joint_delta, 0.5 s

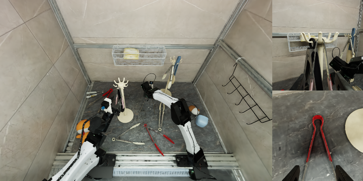R joints 33 137 114 -37 26 37, 524 -57 68, 61 -13 -78, -20 -98 1, 59. L joints -25 37 22 29 -4 1, 272 188 344, 90 -36 26, -37 -93 0, 49. Camera -114 72 885, 64 0 -77, 1 -100 1

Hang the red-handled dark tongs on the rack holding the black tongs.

R500500500500500500511 L577373547276580503501
